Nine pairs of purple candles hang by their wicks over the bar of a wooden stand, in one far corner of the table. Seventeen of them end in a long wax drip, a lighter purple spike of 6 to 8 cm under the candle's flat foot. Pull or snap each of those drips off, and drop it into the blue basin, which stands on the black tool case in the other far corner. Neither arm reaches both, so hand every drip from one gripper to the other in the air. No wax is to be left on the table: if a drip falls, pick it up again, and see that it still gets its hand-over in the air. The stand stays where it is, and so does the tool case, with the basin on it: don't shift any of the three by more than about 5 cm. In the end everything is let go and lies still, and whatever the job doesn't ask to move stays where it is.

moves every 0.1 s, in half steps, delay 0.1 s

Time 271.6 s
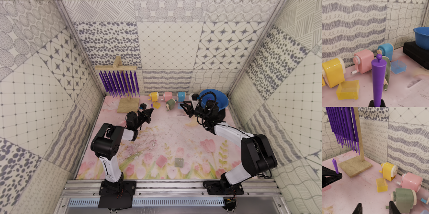C551 R530655385422507563563500578028 L489679391565504576576497435004

R412520474504482509500 L615454453506548499497
R436524486499492504500 L585468463504534499497
R465520499 L544486477502520500497
R483520507 L522494486500512500497
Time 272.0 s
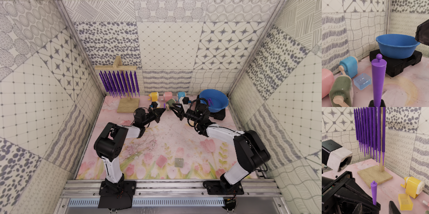C551 R515655379415500553553498585028 L508672385581501558558498419004

R492522512 L507496493500506500497
R494524513494502499500 L503492493
R494526511494502499500 L503490493
R492526512494502499500 L503488493
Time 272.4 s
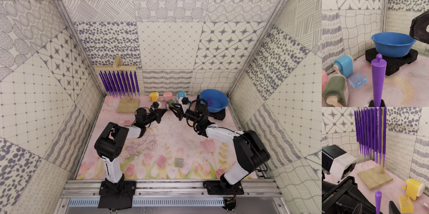C551 R514654379416499553553498584028 L509673385582503556557497418004

R494522509 L503488493
R494510503 L501488496
L502488498
R498494498 L500488498
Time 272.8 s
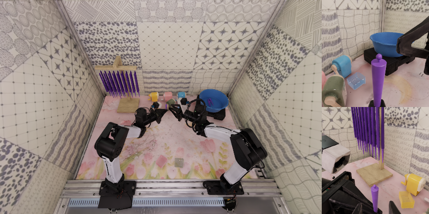C551 R514658380416502554554500584028 L509673384583503555555497417004

R500496500 L500488498
L498488500
L498488500
L500490500
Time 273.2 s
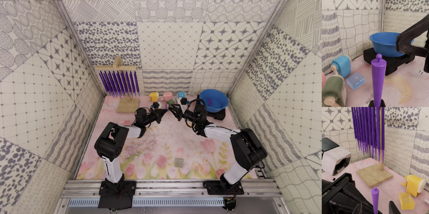C551 R514657380416501554554500584028 L509673384583503555555497417004

L500490500
L500490500
L498492500
L500494500
L500494500
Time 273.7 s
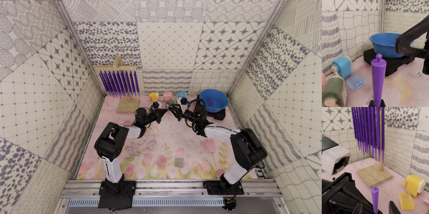C551 R514657380416501554554500584028 L509672384583502555555497417004

hold
hold
hold
hold
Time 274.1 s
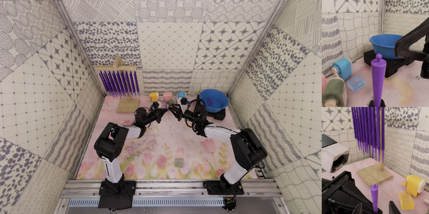C551 R513657380416501554554500584028 L509672384583501555555498417004

R489500506
R476502513
R459506522
R448516526
R454522525
R466524523
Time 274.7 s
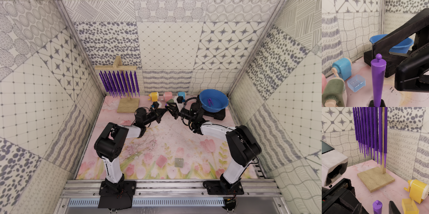C551 R507657383415500553553500585028 L509672384583501555555498417004

R485516515
R494508509
R499502504
R498502502
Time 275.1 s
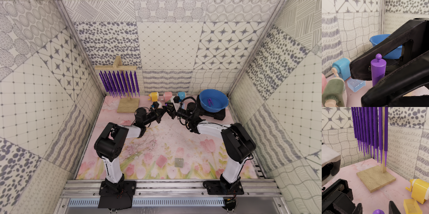C551 R504660385415501553553500585028 L509672384583501555555498417004

R498502502
R498502502
R498502502
R496502501
R498504500500500500472
